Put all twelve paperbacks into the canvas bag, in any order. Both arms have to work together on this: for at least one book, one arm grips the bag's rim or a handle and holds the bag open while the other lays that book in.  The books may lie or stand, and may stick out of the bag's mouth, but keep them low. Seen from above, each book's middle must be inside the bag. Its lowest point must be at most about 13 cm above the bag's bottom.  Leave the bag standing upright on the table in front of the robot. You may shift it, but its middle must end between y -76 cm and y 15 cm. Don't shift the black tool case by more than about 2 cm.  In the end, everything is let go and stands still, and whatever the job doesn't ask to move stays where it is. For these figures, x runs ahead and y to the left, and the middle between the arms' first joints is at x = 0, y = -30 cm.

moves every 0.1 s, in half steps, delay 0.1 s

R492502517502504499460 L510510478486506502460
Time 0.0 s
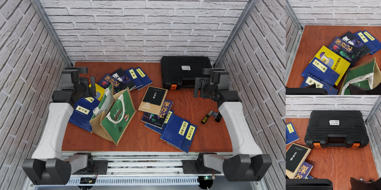C558 R580677366497568574600502502074 L428674365499566575600500502075

R483504531504506500460 L520520456473512503460
R452522559503506501460 L547514438457524506460
R425544582496504502461 L566514427445536509482
R401564597492500501483 L582508424437544511500
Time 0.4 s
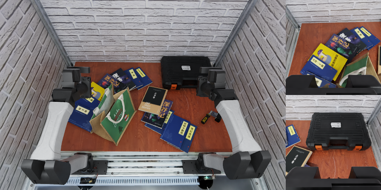C558 R573679373497567574600502503002 L434671361504572569600501492020

R394572602490500502500 L586508418431548513500
R395570599489502500500 L583506426435546511500
R395566599491502500500 L577504433441544511500
R394566597491502500500 L557506455458532508500
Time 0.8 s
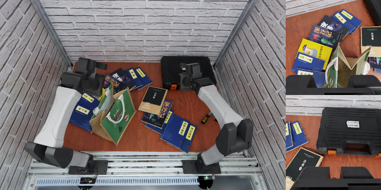C558 R555691388493573569600502508000 L450666356515586549595502468019

R395572593488502499500 L542506472472522506500
R400576584486500498500 L519512478480512504500
R406578575483500497500 L507514482485506505500
R422576557480500494500 L499518483486504504500
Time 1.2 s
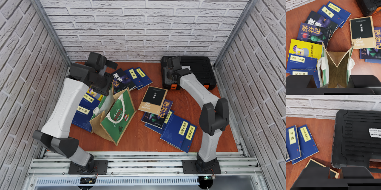C558 R536699405490574567599503511000 L455665355518589542592501460019

R433576545480500494500 L501518487486504504500
R447570533482502493500 L500518489488504503500
R457566526483502492500 L500518489488504503500
R468556516486502493500 L500514491490502502500
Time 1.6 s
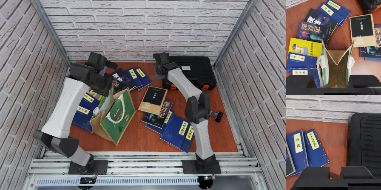C558 R524704416489575565599504513000 L455666354517590540591501459019

R477548512489502494500 L501510493494502501500
R493542499489502494500 L503506497
R502540490489502494500
R505542482488502492500
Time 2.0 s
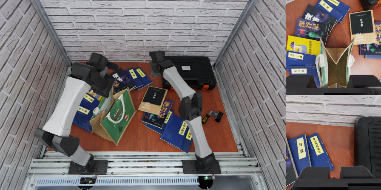C558 R520705420488575566599505513000 L455667353517591537591500459019

R506544484488502492500
R506542484488502492500
R506542484488502492500
R504542485489502494500
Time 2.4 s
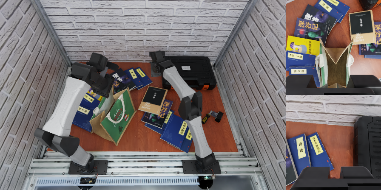C558 R521706419489575565599504513000 L455667353517591537591500459019

R501536488491502495500
R500524491494500496500
R500514496
R502506499
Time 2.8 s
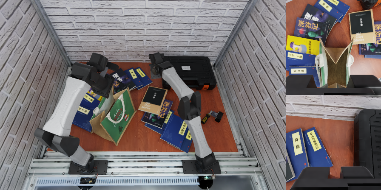C558 R521710418491578562599502512000 L455667353517591537591500459019

R503500501
hold
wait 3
L505512515508500499500
L509526531514500496500
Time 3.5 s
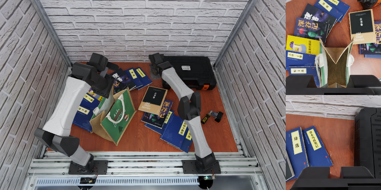C558 R521710418491579561599502512000 L455669353517592536591500458019

L506550524512500497521
L503558516512500497521
L500536511512500497510
L486516513510502498531
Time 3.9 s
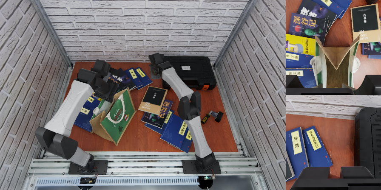C558 R521710418491579561599502512000 L455681353516593534591499458040

L474504516508504499534
L457500517505502498522
L443498519
L462494513503496501500
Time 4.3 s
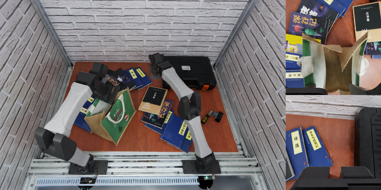C558 R521710418491579561599502512000 L449682356517592536591499459074

L488492503503494501500
L524494489
L545494478503494501500
L558494472503492501500
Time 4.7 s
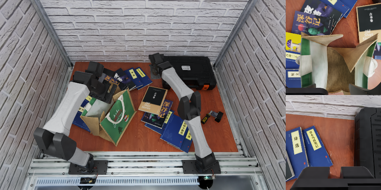C558 R521710418491579561599502512000 L454683354518592535591499458074

L559492469503490501500
L554488469504490500500
L553490466503490501500
L538482463499492503500
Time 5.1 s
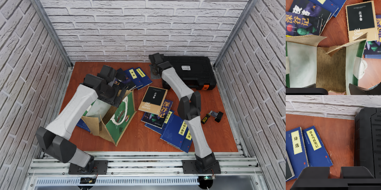C558 R521710418491579561599502512000 L464682349518592535590499457074

L526472460495494504500
L500440471497494503500
L485410485499494503500
L485408507504494500500
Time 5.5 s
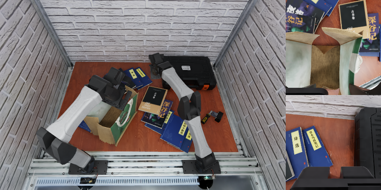C558 R521710418491579561599502512000 L469672346520591537590498456074

L489426516506494499500
L484466507
L482492499496496506500
L482502495494496507500
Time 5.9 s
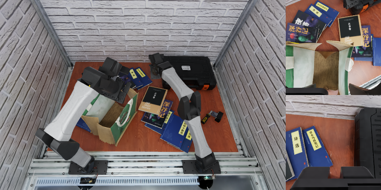C558 R521710418491578561599502512000 L469666348521589540590498457074

L486500498495496504500
L488500499497496503500
L489498500
L492498501
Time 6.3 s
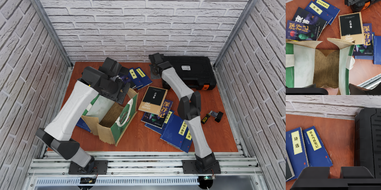C558 R521710418491578561599502512000 L468666347520590538590498457074

L495496502
L495498502
hold
hold
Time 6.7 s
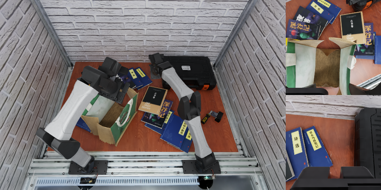C558 R521710418491578561599502512000 L467666347518591538591499458074

hold
hold
R499508507 L508494514514506507460
R498516514503500501500 L515488528527510512460
R497540523 L542486525543524518472
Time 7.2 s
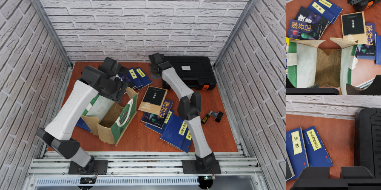C558 R521710418491578562599502512000 L467666349516590541591503458038

R495566528498500501500 L567486518554538522494
R499580522495500498500 L586484506562548525510
R503586516489500496500 L589474504566550525500
R505558511492500497500 L592468505569550522500
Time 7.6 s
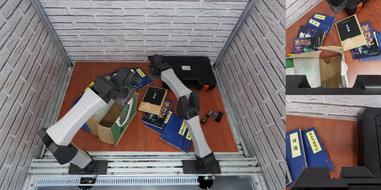C558 R520720421491579561599501513000 L482666346518579558572530437031

R502524510 L595470506571550521500
R503504507 L587486498567546518500
R501498508 L581500490563542514500
R501498508 L569522478561540510500
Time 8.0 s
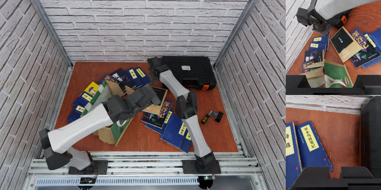C558 R520722421492580560599501513000 L494669343526566571550554432031

R501498508 L563538470560538506500
R503504503 L560552458559538504500
R505516498 L563556454558540503500
R504520494 L563558450556540503500
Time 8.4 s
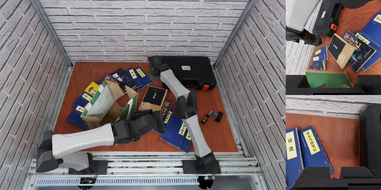C558 R520719423490578562599502512000 L502687333538550577522576439031

R501520493 L560558447554540502500
R501514493 L552558450547538503500
R500504496 L546568451541536508500
L528564464530526513500
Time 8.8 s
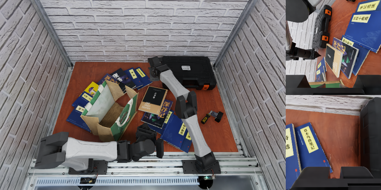C558 R521722422491579560599502512000 L508703324550540576501588453031

L511554471519520513500
L507520486512510503500
L506502493507506497500
L505494496504502494500
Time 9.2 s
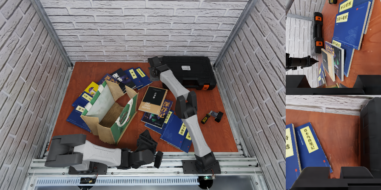C558 R521722422491579560599502512000 L509708321553539576493591458031

L502498495
R499496498 L499502494
R498492501 L499502494
R498492501 L498504495
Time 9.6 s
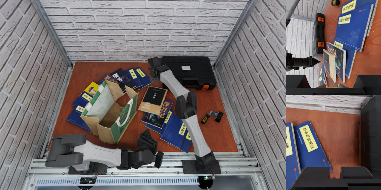C558 R521723422491580559599501512000 L510707321554537576495591459031

R499490503 L497504497
R499490503
R499490503
R499490503
